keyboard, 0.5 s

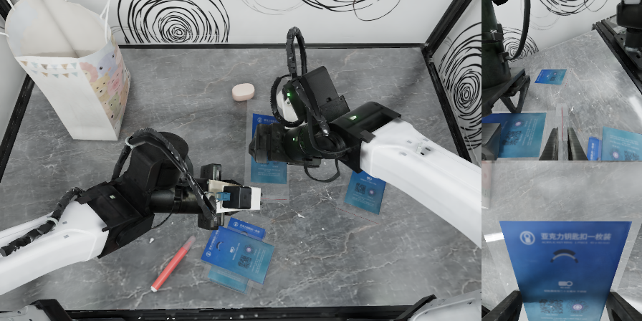R 70 573 325, -41 85 33, 91 39 12, 79. L 30 538 211, 92 38 11, -4 36 -93, 10. Camera 721, 1 88 47, 100 -1 0

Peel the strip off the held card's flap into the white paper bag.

R> x13 L> a9 f47 w20 x10
